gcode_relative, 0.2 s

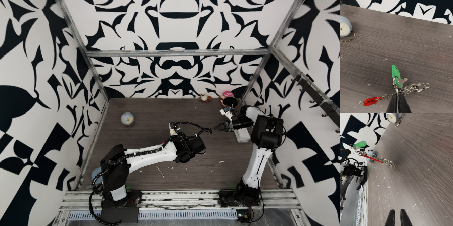R 368 -238 130, 0 94 -34, 61 -27 -75, 9. L 270 37 197, 81 21 -55, 27 -96 2, 1. Camera -116 62 885, 62 -1 -78, -1 -100 1

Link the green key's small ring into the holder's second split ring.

T2 G91 G1 X2.8 Y-20.4 Z-9.6 A-0.8 B2.8 C1.8 S0.0
